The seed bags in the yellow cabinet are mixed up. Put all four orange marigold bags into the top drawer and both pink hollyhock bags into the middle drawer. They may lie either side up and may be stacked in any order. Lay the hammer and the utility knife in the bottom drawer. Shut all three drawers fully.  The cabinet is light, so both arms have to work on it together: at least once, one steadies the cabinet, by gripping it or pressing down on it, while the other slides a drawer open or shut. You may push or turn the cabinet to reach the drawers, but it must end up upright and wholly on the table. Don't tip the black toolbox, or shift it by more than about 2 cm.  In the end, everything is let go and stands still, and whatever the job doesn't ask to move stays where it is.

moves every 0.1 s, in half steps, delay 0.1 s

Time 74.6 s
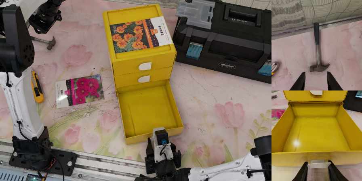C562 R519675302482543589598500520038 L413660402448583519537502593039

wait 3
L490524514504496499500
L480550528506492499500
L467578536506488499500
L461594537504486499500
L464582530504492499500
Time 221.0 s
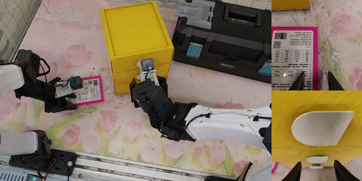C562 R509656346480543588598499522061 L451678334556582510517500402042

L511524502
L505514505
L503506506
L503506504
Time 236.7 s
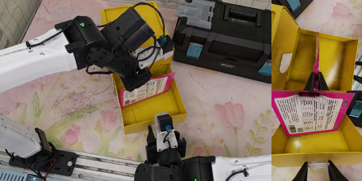C562 R518655305480541589598501522038 L511633332548585520538500408009

R502506500 L524516458506534487500
R502506500 L529526443506522487500
R502506500 L533534438504512487500
R502506500 L529544451504504487500
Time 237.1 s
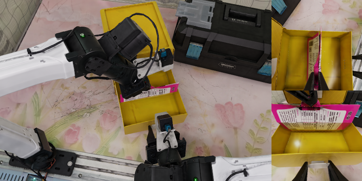C562 R518655305480541589598501522038 L512639326553584513523500403009

R502506500 L525548470504500487500
R502506500 L521550493506498487500
R502506498 L518550509506498487500
R502506500 L509552519505498491500
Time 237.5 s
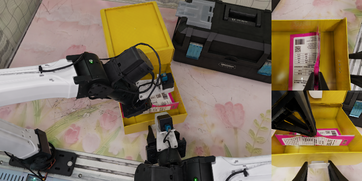C562 R518655305480541589598501522038 L513651319553584511520500402009

R502506500 L502556522501496496500
R502506500 L497548519
R502504500 L494544513
L495538505499500508500
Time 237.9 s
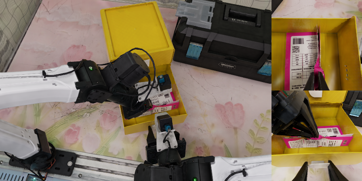C562 R518655305480542589598501522038 L514655320558581512521500402009

L494536503499500508500
R502500500502500498524 L495536505499500508517
R502500500502500498524 L495538505499500508517
R502500500502500498522 L495532505499498508511
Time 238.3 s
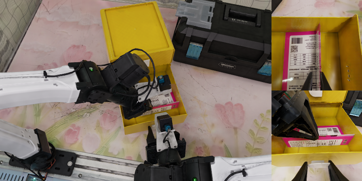C562 R519656305480543588597500522050 L514657321557582512521499402020

R497486505505502505500 L499508508
R493480505507502507500 L505494507
R493480505507502507500 L505494507
R493480505507502507500 L505494503
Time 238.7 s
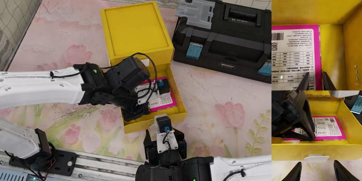C562 R519658304480546587597497523061 L513660321554584512521500402025

R495482507507504507500 L502496502
R497484505505502505500 L502496500
R499486504505502503500
R498490502
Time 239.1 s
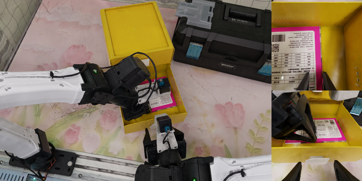C562 R519657305480543588597499522061 L513660321554583512522500402025

R498492500
R498494500
R498496500
R498496500
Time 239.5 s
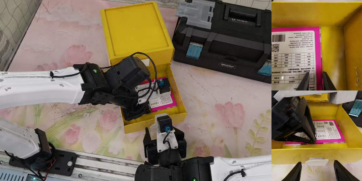C562 R519656305481542589598499522061 L513660321554583512522500402025

hold
hold
hold
hold
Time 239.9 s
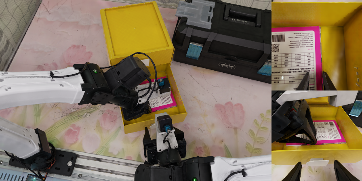C562 R519656305480542589598500522061 L513660321554583512522500402025

hold
L481476493497502505500
L461454484495502509500
L449420484495502509500
L447398484497502507500
L448392502503504508495
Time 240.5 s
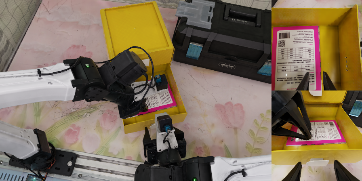C562 R519656305480542589598500522061 L510654320553584512522500402025

L450398516508506513495
L453402538514508514493
L460402553519508515493
L470412576521508515493
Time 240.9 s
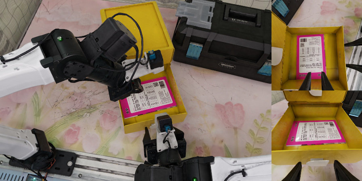C562 R519656305480542589598500522061 L506630326556581518521507403018

L480426590520508513493
L485464606510510513494
L488492613502512510495
L493512621495510507495
